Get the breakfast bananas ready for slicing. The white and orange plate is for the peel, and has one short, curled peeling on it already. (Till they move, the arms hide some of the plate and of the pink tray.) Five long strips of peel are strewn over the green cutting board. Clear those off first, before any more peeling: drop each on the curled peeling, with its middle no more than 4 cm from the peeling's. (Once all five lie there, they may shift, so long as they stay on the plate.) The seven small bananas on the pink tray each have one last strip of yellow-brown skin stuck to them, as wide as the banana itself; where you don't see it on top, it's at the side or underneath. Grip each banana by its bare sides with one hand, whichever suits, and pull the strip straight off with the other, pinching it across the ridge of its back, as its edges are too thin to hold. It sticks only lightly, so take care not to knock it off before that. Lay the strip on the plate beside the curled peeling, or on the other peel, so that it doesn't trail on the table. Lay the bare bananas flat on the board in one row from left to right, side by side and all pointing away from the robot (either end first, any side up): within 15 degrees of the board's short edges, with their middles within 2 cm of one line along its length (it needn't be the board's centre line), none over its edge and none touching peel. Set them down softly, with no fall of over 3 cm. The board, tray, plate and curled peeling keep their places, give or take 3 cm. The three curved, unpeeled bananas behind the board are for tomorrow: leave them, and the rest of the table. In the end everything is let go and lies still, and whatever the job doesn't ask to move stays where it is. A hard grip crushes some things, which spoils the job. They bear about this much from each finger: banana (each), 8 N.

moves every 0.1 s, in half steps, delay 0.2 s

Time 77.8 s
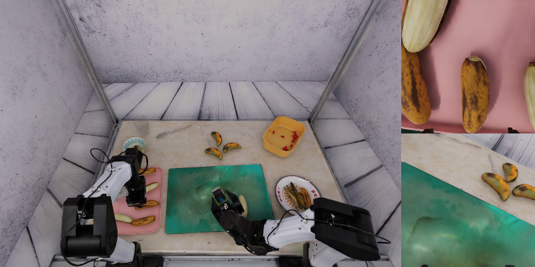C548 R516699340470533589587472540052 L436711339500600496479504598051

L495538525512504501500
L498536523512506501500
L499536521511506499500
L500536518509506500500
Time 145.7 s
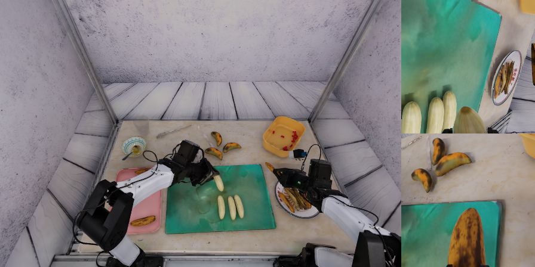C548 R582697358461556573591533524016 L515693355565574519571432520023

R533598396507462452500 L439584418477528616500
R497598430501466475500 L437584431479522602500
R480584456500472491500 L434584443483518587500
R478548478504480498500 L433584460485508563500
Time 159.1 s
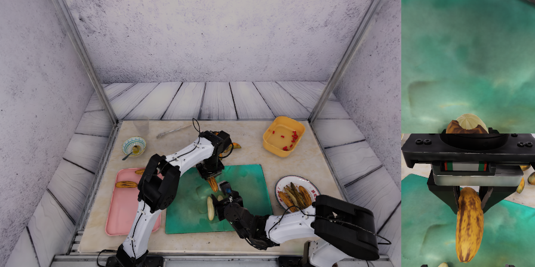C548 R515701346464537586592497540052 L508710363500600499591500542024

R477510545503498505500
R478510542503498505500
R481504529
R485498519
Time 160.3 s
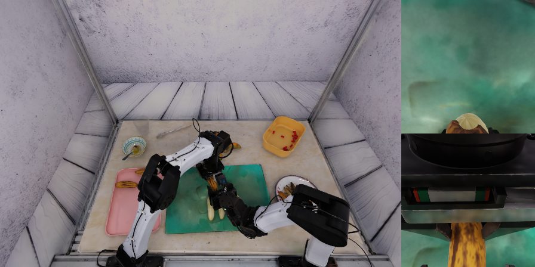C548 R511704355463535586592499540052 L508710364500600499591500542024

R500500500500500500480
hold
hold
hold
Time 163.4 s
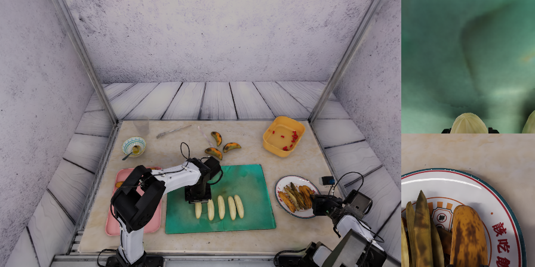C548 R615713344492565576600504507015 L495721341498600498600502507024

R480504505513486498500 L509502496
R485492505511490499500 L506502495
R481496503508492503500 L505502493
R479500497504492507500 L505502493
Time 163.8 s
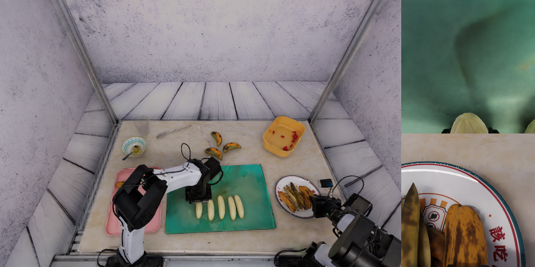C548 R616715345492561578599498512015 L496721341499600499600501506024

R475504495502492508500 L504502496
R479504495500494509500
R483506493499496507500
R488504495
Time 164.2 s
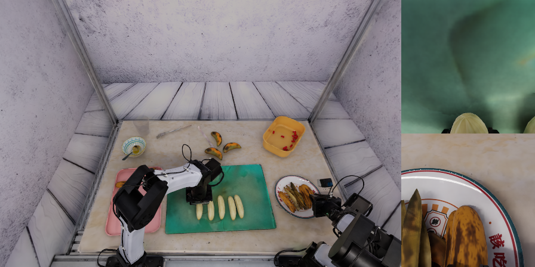C548 R615715346490560580599499514015 L496722340499600499600501505024

R494502496
hold
hold
hold
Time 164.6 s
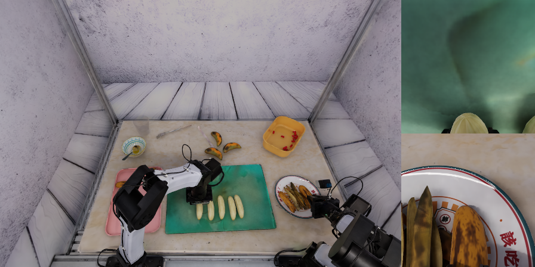C548 R613716345487560579599501515015 L496722341499600499600501505024

R503498501
R503498501
R503498501
R503498501
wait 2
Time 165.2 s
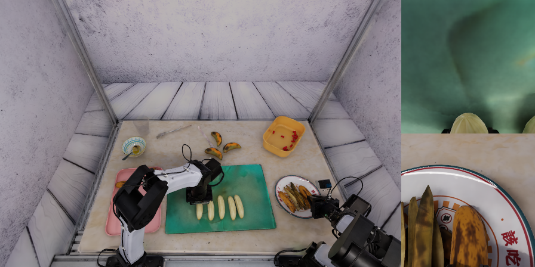C548 R613716345487560579599501515015 L496722341499600499600501505024

hold
R503500501500500500515 L500498500499500498515
R503500501500500500515 L500498500499500498515
R503500501500500500508 L500498500500500500509
hold
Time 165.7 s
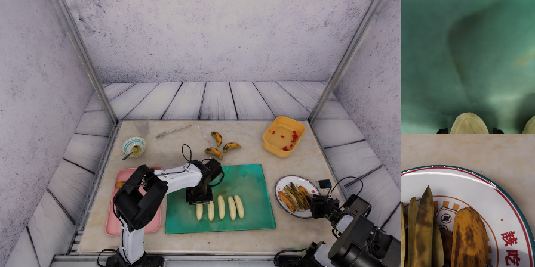C548 R613716345487560579599501515030 L496722340499600499600501505038

hold
hold
R501476502 L500474500
R499452503 L500450500
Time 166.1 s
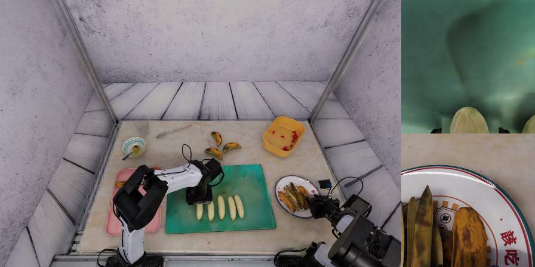C548 R613716345487560579599501515030 L496722340499600499600501505039

R465430511504498498500 L473416509502516499500
R427422519504496503500 L444390514502532499500
R374454520500494509500 L390410526500562500500
R355484523497500513500 L346442536499584503500
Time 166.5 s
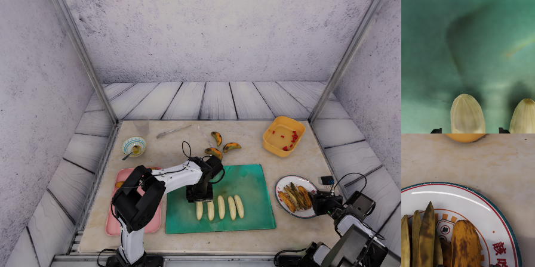C548 R609705347487556582598495519030 L495714342500600500600500499039

R351506514495506513500 L322478537496604506500
R362512510497514513500 L318498530495618507500
R377498509507522510522 L325498531496628504513
R382488509516524510522 L330494535499634503513
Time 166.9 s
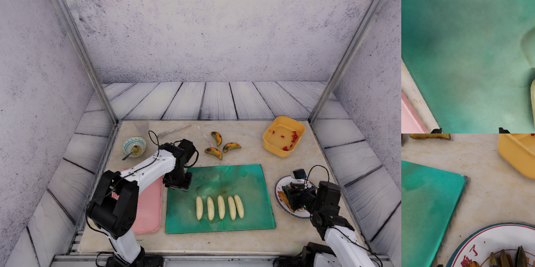C548 R577702349470555578593499537030 L469706350501600500594499465039

R383482502521524510512 L331492537501638502507
R384476500524524513500 L328490541503640501500
R382466501530522516500 L333490547503636501500
R373450505535520521500 L337494550500634500500
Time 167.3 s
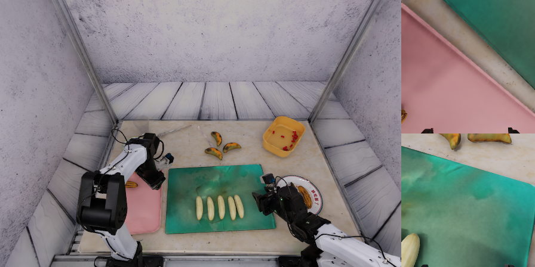C548 R550705344464555575590499544052 L442706357500600500563500422051

R369434511535518525500 L370500535496614502500
R366422513536516531500 L406502522496594500500
R395430514530516530500 L455502504496566500500
R424448509523514524500 L487502497495542498500
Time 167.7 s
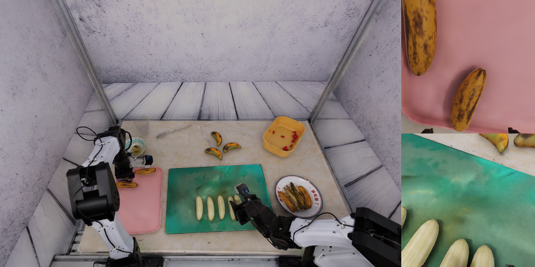C548 R527706340461548578588495548052 L417705365499600502517502402051

R465458511518514518500 L500504491495524498500
R487464511512514516500 L501504493495512498500
R499470512511514513500 L499504494495506498500
R500476509508512512500 L499504494495502498500
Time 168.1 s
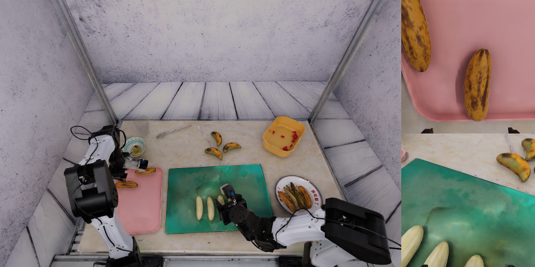C548 R518702340459540582589497546052 L416705365499600502500502400051

R499478507507510510500 L500504496
R498482505506508508500 L500502496
R497484504504506507500
R497488504503504505500
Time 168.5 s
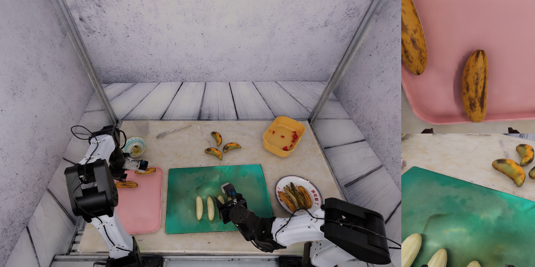C548 R518701341460537584590498543052 L416705365499600500498500400051

R499494503
hold
hold
hold
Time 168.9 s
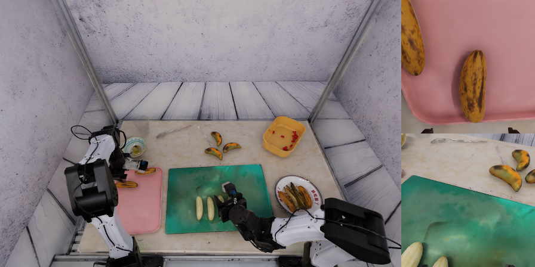C548 R518699341461535585591500541052 L416705365499600500498500400051

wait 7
L504516503
L509530505
L512546507
L516556505
L516558505
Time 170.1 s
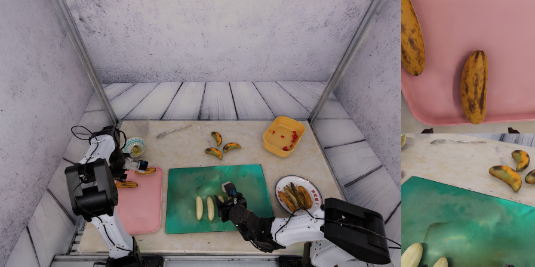C548 R518699341461535585591500541052 L416707365499600499499499400051

L515554508
L513548509
L511546508
L509544505
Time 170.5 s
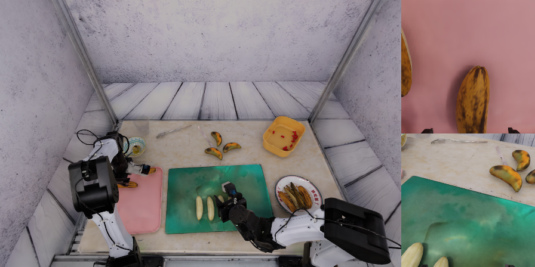C548 R518699341461535585591500542052 L417715365500600498500498400051

L510544502
L509542496
L510542493
L508530494
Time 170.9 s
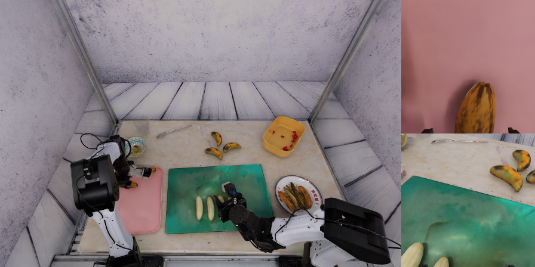C548 R518699341461535585591500542052 L417721364500600498500498400051

L506520499
L506510504
L507508501
L508510498
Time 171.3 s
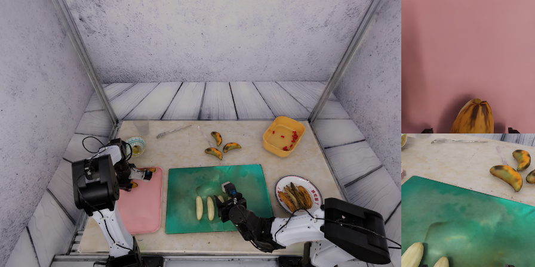C548 R518699341461535585591500542052 L417724364499600499500499400051

L508510498
L507508496
L506504499
L506502499500500500471
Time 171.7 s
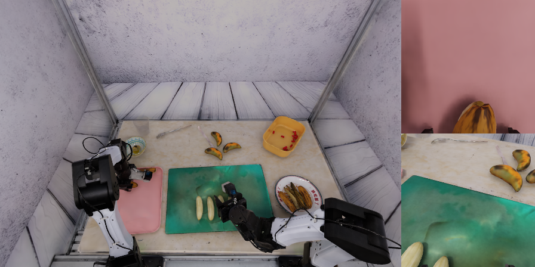C548 R518699341461535585591500542052 L417725364499600500500500400051

L503500501500500500471
L502500499499500498485
hold
hold
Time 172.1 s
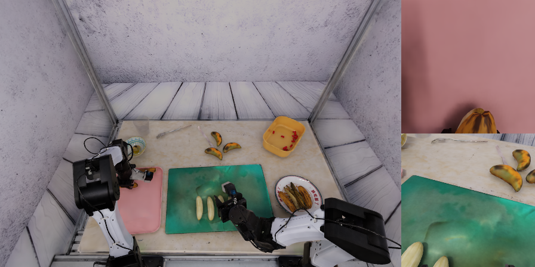C548 R518699341461535585591500542052 L418725364499600500499500400024

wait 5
L502476499
L502450499
L515406499500492500500
L528368502504482503500
L579384501506448504500
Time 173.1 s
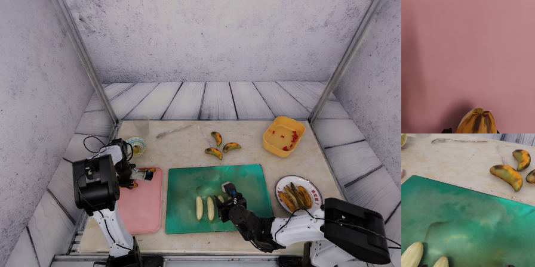C548 R518699341461535585591500542052 L419722363501600497500497400024

L625416496504416504500
L658460486501392502500
L661484487498374501500
L654490491501364502500
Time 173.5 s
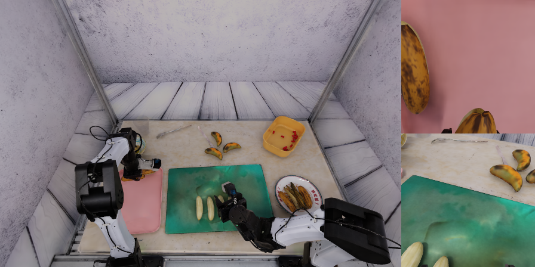C548 R518699341461535585591500542052 L437709365500600499525499403024

L649492495504358503500
L651494503505356502500
L656496512506354504500
L658496513506352504500
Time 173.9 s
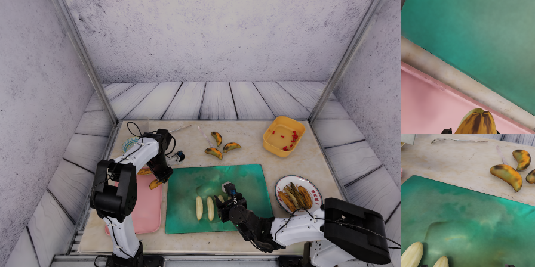C548 R518699341461535585591500542052 L464709362500600497573498432024

L660496512506352504500
L650494510505358502500
L640494509505364502500
L605494508504386503500
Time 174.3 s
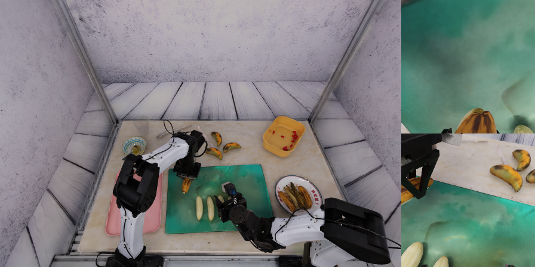C548 R518699341461535585591500542052 L492711363500600498599499488024

L575492507504406504500
L533492504503436505500
L505490506503460505500
L492490506504478504500
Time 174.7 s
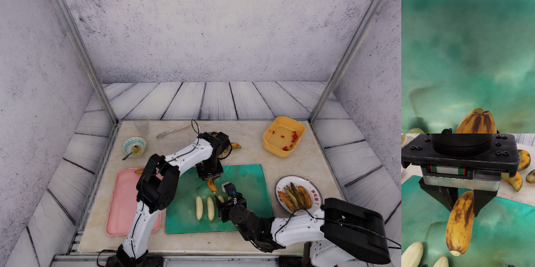C548 R518699341461535585591500542052 L509711362502600497595499533024

L492490511506488504500
L495490512506492504500
L495490512506496504500
L495490512506498504500
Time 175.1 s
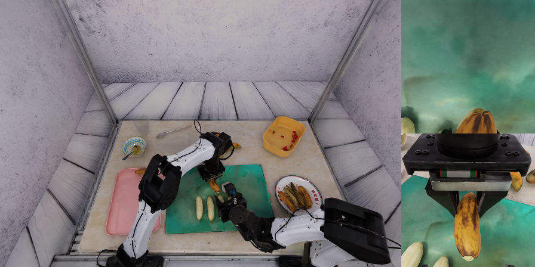C548 R518699341461535585591500542052 L509711362501600496591500541024

L495494512506500504500
L494496510
L496496506
L497498504
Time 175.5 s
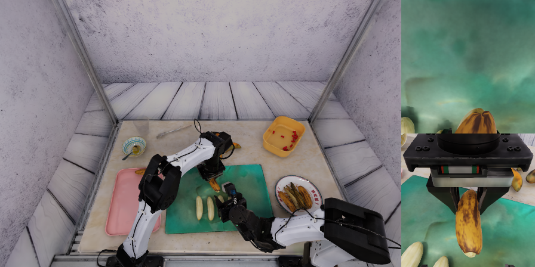C548 R518699341461535585591500542052 L509710363500600498591501542024

hold
hold
hold
R492506515502500504500
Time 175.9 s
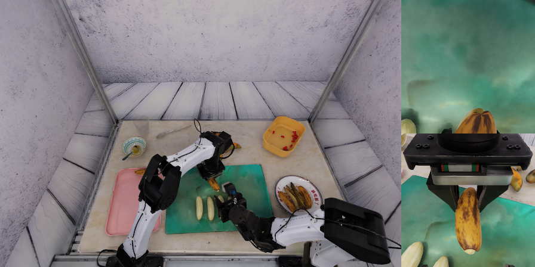C548 R518699341461535585591500542052 L508710363499600499591501542024

R479510530501498506500
R471512546502496508500
R466498557504496512500
R460484555507496514500
R460482551507494514500
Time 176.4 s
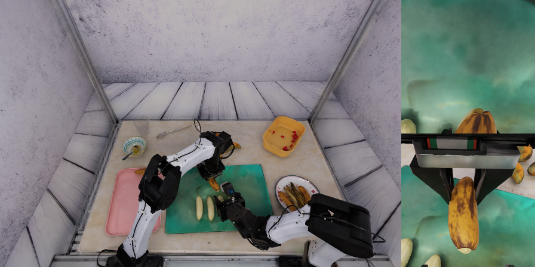C548 R517706346463539584591498541052 L508710363499600499591501542024

R468486543506494513500
R473488540505496511500
R478484527506496508500
R479478517506496508500
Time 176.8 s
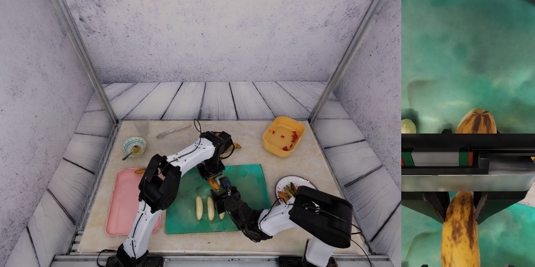C548 R514708353461537584591501541052 L508710363499600499591501542024

R483476511506496508500
R485478510506498508500
R487478511505498506500
R487480511505498506500
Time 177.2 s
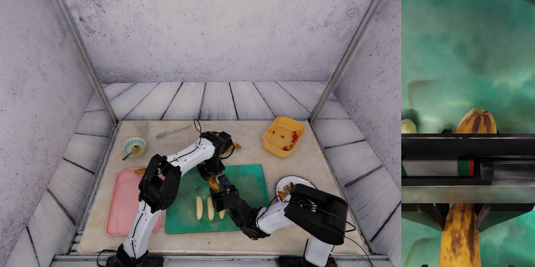C548 R513707354460536584591501542052 L508710363499600499591501542024

R489484510503500505500
R494488505
R496496502501500502462
R500500500500500500462
